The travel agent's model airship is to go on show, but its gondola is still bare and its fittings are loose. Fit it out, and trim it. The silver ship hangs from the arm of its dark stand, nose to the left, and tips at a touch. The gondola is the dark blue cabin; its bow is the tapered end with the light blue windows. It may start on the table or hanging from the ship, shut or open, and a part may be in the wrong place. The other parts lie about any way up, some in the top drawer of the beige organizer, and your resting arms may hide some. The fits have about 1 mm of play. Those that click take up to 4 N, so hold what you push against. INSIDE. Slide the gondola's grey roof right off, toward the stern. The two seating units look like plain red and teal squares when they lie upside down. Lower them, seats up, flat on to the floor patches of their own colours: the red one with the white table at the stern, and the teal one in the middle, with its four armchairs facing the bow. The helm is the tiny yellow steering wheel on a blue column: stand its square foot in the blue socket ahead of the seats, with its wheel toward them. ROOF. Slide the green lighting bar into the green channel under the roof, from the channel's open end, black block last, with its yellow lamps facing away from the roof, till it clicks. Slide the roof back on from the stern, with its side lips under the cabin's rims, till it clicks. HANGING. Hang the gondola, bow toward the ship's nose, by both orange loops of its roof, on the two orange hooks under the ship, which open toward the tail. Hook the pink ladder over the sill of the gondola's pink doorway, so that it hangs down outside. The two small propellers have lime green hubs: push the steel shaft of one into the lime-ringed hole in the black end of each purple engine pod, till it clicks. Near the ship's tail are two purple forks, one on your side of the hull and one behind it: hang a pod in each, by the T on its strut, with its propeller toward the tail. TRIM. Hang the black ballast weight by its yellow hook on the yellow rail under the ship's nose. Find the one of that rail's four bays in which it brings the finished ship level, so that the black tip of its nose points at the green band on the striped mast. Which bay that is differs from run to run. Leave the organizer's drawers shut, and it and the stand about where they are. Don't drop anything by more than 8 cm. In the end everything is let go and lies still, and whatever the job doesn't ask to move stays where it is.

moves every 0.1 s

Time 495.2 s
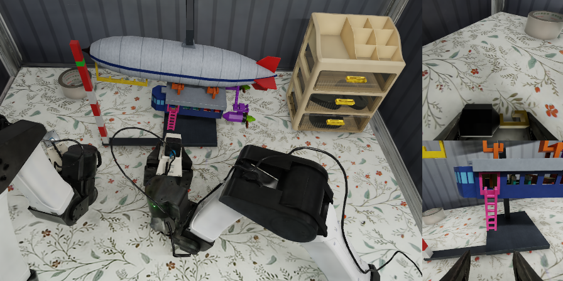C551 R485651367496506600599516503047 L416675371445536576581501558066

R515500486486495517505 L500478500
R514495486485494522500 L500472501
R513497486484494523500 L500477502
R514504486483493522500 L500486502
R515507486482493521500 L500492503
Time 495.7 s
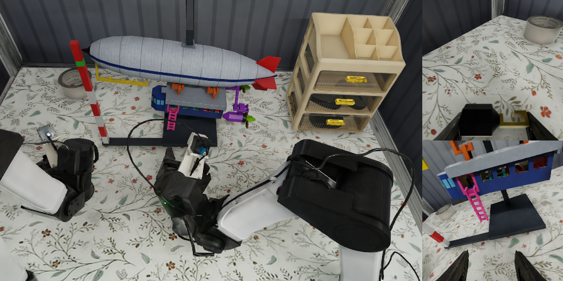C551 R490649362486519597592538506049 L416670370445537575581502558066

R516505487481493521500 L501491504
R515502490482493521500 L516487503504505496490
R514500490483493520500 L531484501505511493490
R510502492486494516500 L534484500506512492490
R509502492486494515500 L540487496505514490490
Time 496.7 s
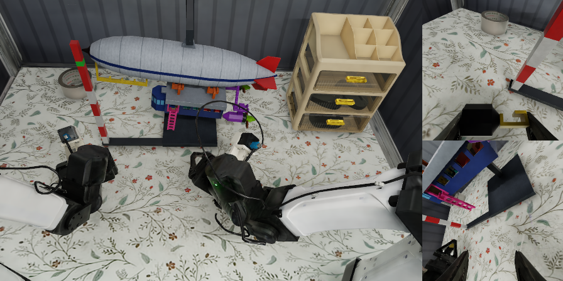C551 R504649357460542581568573496049 L438665367475540588594487533066

R509499493487493513500 L541490493503514489490
R509500493486492514500 L542489493503515488490
R508501493488493512500 L537490493503513489490
R508500492487493513500 L540490492503514489490
R507500491487492514500 L542489492503515488490
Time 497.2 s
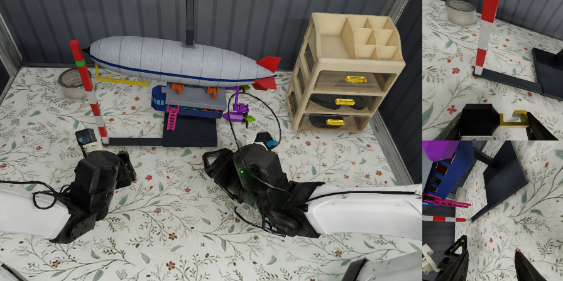C551 R509650356448547571556582487049 L453663364496541591596477515066

R507500493488492513500 L539488493503514489490
R507500493487492514500 L541485493504515487490
R506501492487491514500 L544483494505515486490
R505499492488492513500 L542482495506514487490
R505499491488491514500 L545480495506515486490
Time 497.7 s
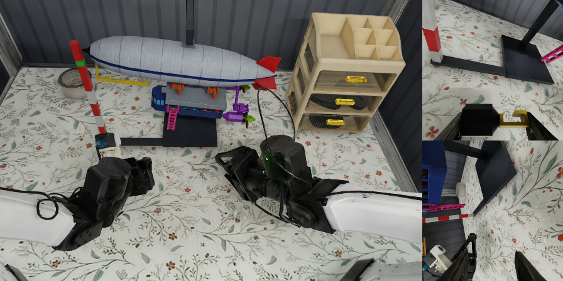C551 R515652355438550561544586475049 L468662360517540590594467496066

R505498491487490515500 L547480495506515485490
R505498492488491513500 L544481496505514486490
R505497491488491514500 L547479496505515485490
R504496490487490515500 L550475498506516483490
R505496492489491513500 L548473500507515484490
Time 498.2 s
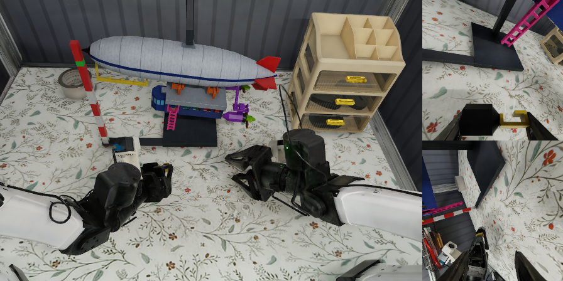C551 R520653355427548549532587462049 L482662356537538585588458480066

R504496492488491514500 L551471498507516483490
R503497491487490514500 L553470497507517482490
R503498493488491513500 L548470497507516483490
R504496493487491513500 L550470496507517483490
R503492494487491515500 L551468495507517482490
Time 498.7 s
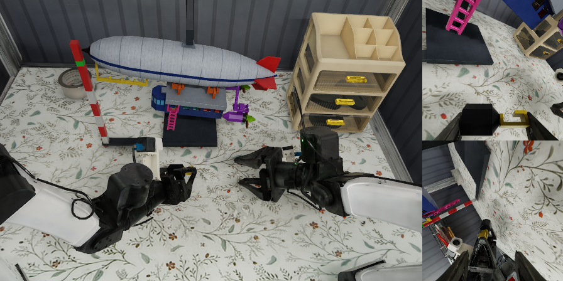C551 R524656353418544536522583448049 L496660353556532577578449464066

R503490497489492513500 L548469495507516483490
R502487498489491514500 L550468494507517482490
R502486498490491514500 L548467493507517482490
R504487498490492514500 L546468494507516483490
R501489497493493511500 L535469494506512485490
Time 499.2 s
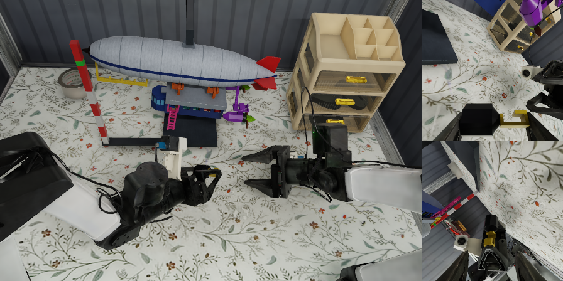C551 R527655353411537525513576436049 L511657351571523566565442451066

R500488497494494509500 L530470495506511486490
R500488498495494508500 L527472495506510487490
R501489500496495508500 L527474496505509487490
R501491500496496507500 L526474495505509488490
R501492499497496506500 L523474496505508488490
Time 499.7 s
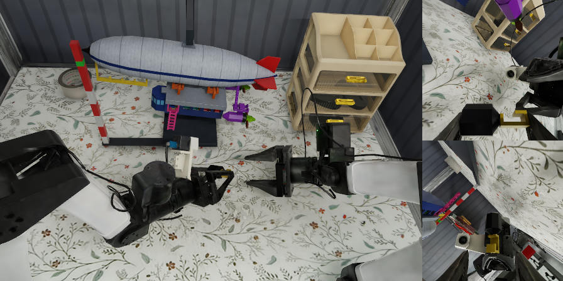C551 R528654352407532520510571430049 L518655350578518559556438445066

R501491501498496506500 L521474497505507489490
R501490502498497506500 L520475497505506489490
R501491502499497505500 L519476496505507490490
R501491501499496505500 L519476496505507490490
R500492502500497504500 L516477497505505490490
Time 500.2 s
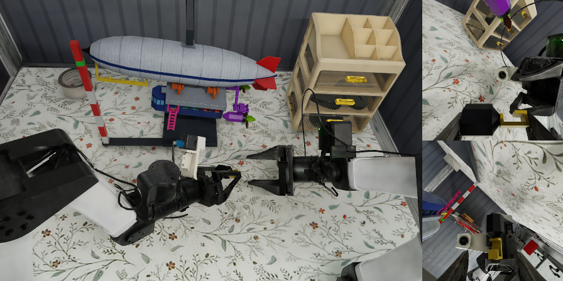C551 R529653353406529517508568427049 L521654349582515556551437442066

R499493501501497504500 L513477498505504491490
R499493500502497503500 L511478498505503491490
R499494501502498503500 L509478499505503492490
R500495501502498502500 L509478499504503492490
R500496502 L509478499504503492490
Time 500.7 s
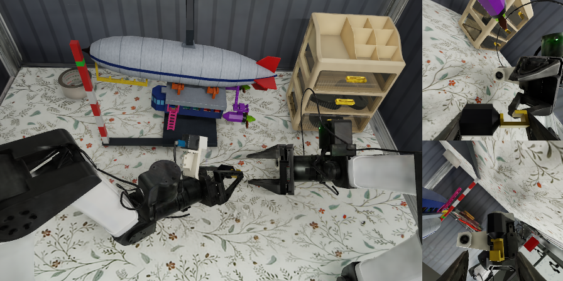C551 R529652352405527515507568427049 L523653349583513555549436441066

R500497502 L508480499504502493490
L506485499503502495490
L503492499502501497490
L500497500
hold
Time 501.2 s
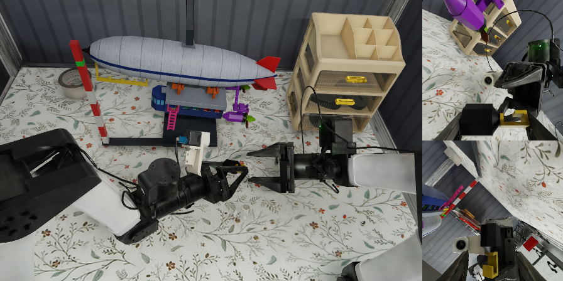C551 R528651353405526515508569428049 L525648348584506553544435438066

L499502501
L499503500
L499503500
L499503501
L499503501
L499502500
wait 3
R495501501499502501500
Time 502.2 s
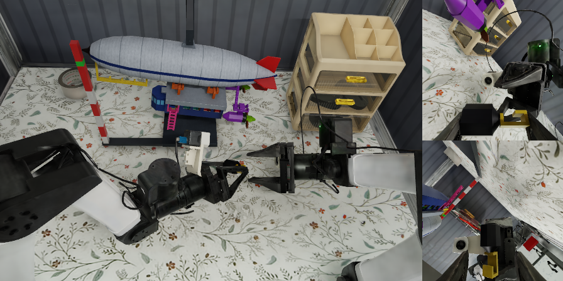C551 R528651353405526515508569428049 L525648348585506553544435438066

R490502502498504502500
R485504502498505502500
R482504504498506502500
R484501507499507503500
R486499509500507503500
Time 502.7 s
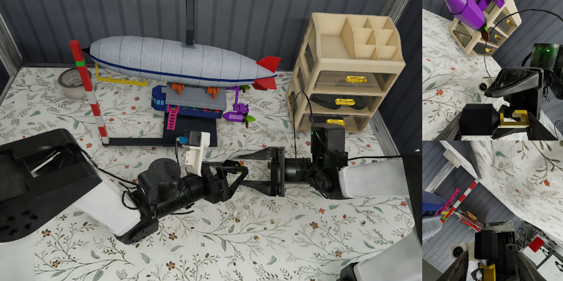C551 R524654352405524517503566425049 L525648348584506553544435438066

R489498509501507503500
R492497508501505502500
R493497506501505502500
R492498505501505502500
R490500503500505502500
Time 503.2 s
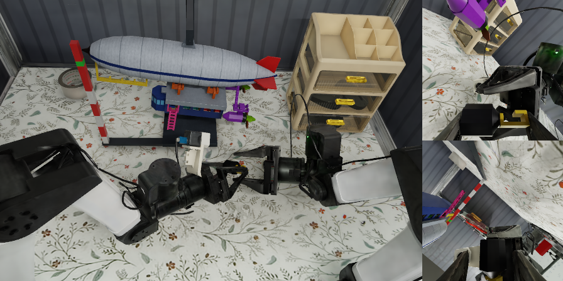C551 R520654354405522521498566425049 L525649348584507553544435438066

R491500503500505501500
R494499503501504501500
R497498503502503501500
R498499502
hold
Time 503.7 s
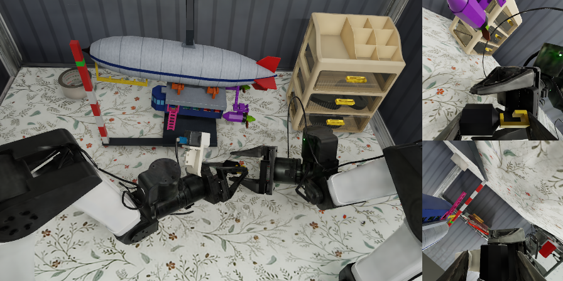C551 R519653355405521523496566425049 L525649348584507553544435438066

hold
hold
hold
hold
hold
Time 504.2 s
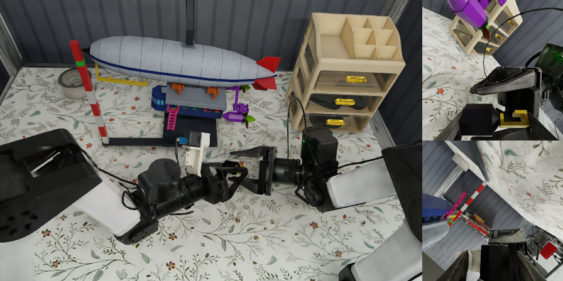C551 R519653355405520525495566425049 L525649348584507553544435438066

hold
hold
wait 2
R499501498499500500500
R498502498499500501500
R498502498
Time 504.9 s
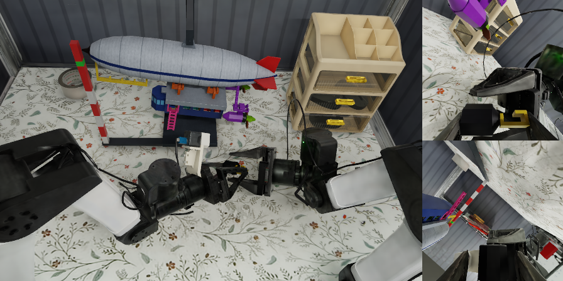C551 R518654354405520525494565425049 L525649348584507553544435438066

hold
hold
R500498501
hold
hold
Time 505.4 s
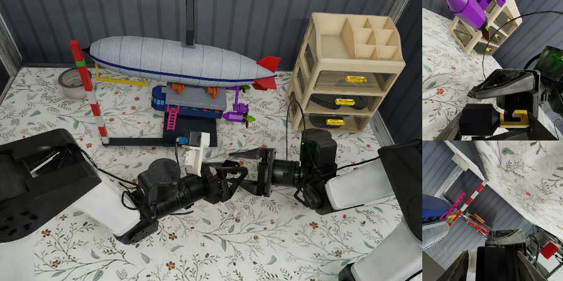C551 R518654354405520525494565425049 L525649348584507553544435438066

hold
hold
R500500500500500500470
R500500500500500500470
R500500500500500500484
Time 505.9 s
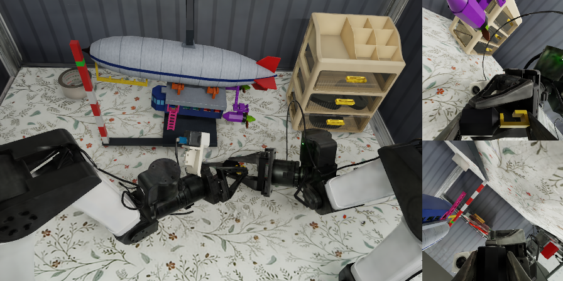C551 R518654354405520525494566425029 L525649348584507553544435438066

R500500500500500500491
R500500500500500500491
R500500500500500500491
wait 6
L500500500500500500517
L500500500500500500517
L500501500500500500513
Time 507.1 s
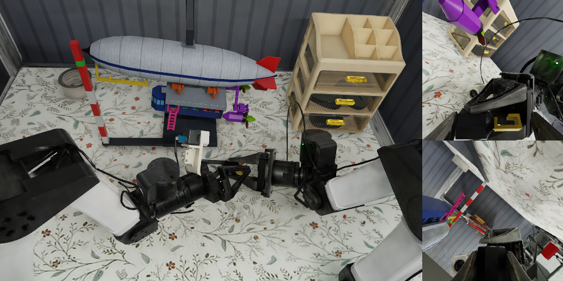C551 R518655354405520525494565424029 L525646348585504553543435437082

R500498501 L500507500
R500497501 L500510500498500503500
R500497500 L500510500498500503500
R500498501 L496509497498500502500
R499497501 L491508495498500502500
R499497501 L485508491
R500497501 L481503489
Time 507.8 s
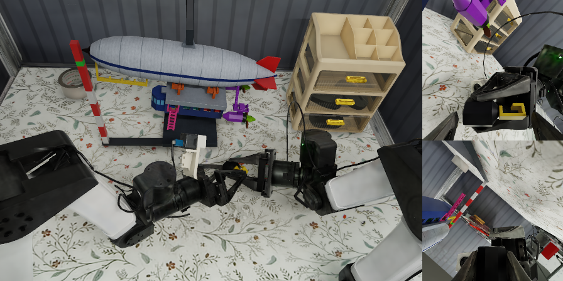C551 R518655354405520525494565424029 L522650346584508553545435438082

R496498497508497499490 L475494485498500500500
R492498493516495497490 L470490483497499500500
R489499489523493496490 L470491485490496501500
R488499487528492495490 L472498490482493504500
R490500488530493495490 L475507493476491506500
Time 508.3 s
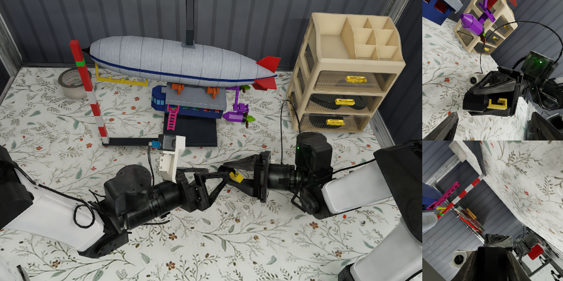C551 R515654351404519521502577436029 L512641340583508555544431443082

R490501489531493495490 L474517494471490509500
R490500490532494495490 L473527493468489512500
R490500490532494495490 L472531493467489513500
R491498491533494495490 L472527494467488513500
R491498492533494495490 L473522494468488512500
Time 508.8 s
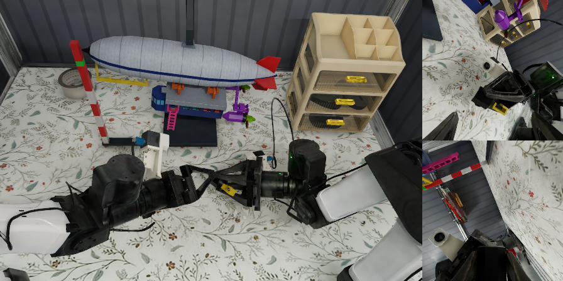C551 R510654345403519516512593465029 L504641337577530557554421470082

R491498492533494496490 L471519494468487511500
R491498491533494496490 L470519492468487511500
R491498491533495496490 L468519491468487512500
R490497492533495496490 L468518490468487512500
R490497492533495497490 L468516488468488511500
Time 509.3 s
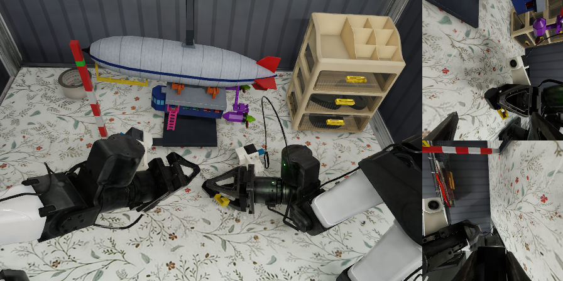C551 R505653340402518512518598500029 L495642337565554554562422504082

R491496493533495497490 L469515485468489510500
R492496493533495498490 L469514483468489510500
R492496494533495498490 L469511482469489509500
R491495494533495498490 L469510481469489509500
R491495494533495498490 L469510480468489509500
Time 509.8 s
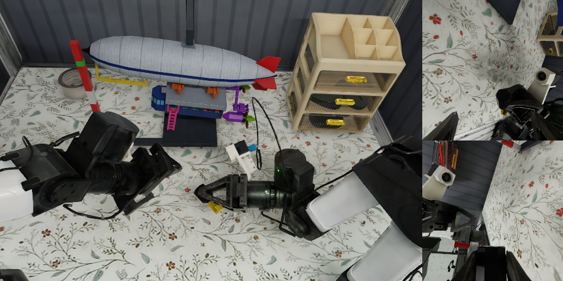C551 R501652336402517509519592535029 L486642336554573542565432535082

R491495494533495498490 L470511479468489509500
R491494495533495499490 L470512478467490510500
R491494496534495499490 L470511477467490510500
R491493496534495500490 L470509477467490509500
R490493497534495500490 L470507475467490509500
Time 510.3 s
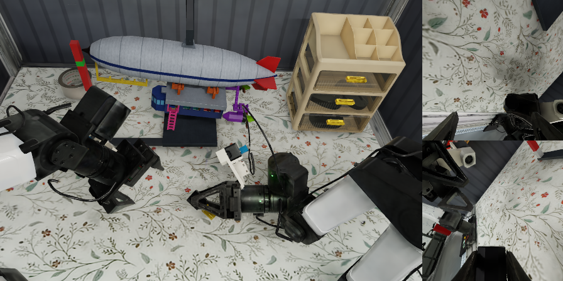C551 R498651331402518505516574565029 L477642334544587523563452561082

R489493497534495500490 L470506474467489509500
R488492498534495501490 L470504473466489509500
R488491500534495501490 L470503472466489508500
R488491501534495502490 L478503474473492506500
R488491500534495502490 L486503476481496505500
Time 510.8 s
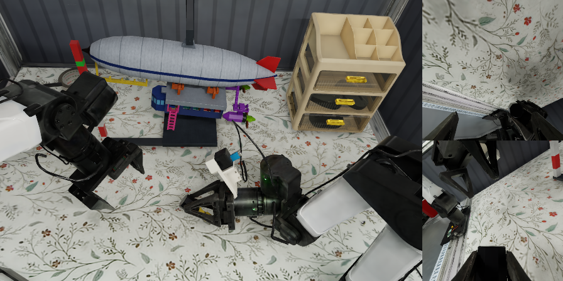C551 R494651328402518501509547588029 L468643331537593502557476579082

R488494500534495502490 L492501479486498503500
R488494499533495502490 L495500484489499503500
R488494500534495503490 L496500487491499503500
R488493500534495504490 L496501488492498503500
R487493501534495504490 L496502489493499502500
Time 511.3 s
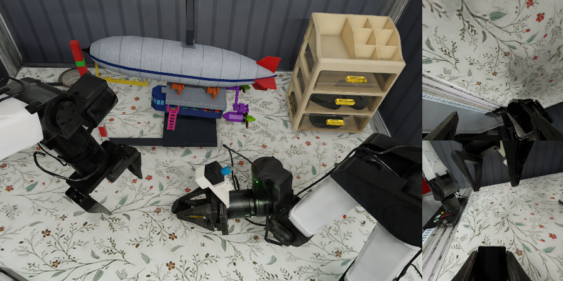C551 R490651325402517497499515599029 L468643328536593497557481580082

R487494501533495504490 L496501491494499502500
R487493501534495505490 L498501494496499501500
R487495500533495505490 L499500498
R487496499533495505490
R486495499533495505490
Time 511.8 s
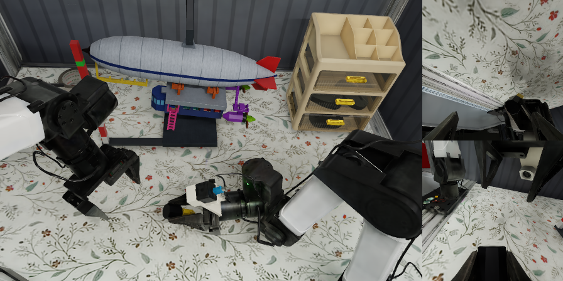C551 R485653322402516493490480597029 L467644326535594493556486581082

R486494500533495505490
R486495501533496506490
R486497501533496506490
R486498500532496506490
R486496500532495506490
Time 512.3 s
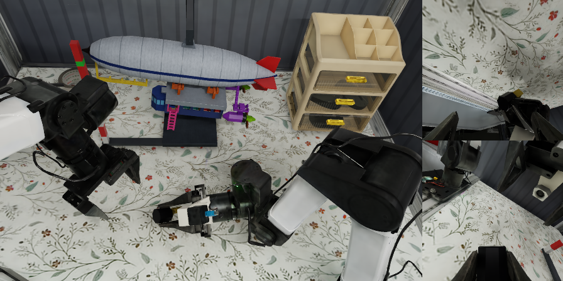C551 R481654320402515489483447583029 L467644326535594493556486581082

R486495501532495507490
R486495501532495507490
R486497499531495507490
R485497497531495507490
R485496497531495507490
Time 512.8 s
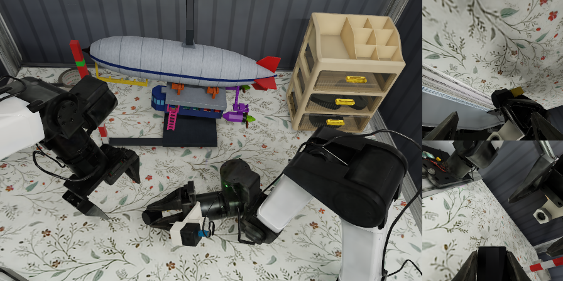C551 R476655319402514486481421558029 L467644326535594493556485581082

R484495498531495507490
R485495500531495508490
R485496500531495508490
R485498499530495507490
R486497497528495507490
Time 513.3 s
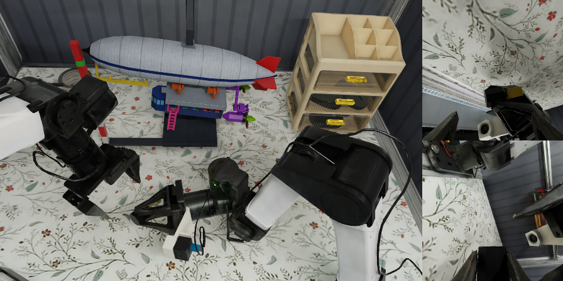C551 R470654319402511483485404525029 L467644327535593493556485581082

R487497497525495507490
R489500498521496505490
R490501498519496505490
R490499498519497505490
R490499497518497505490
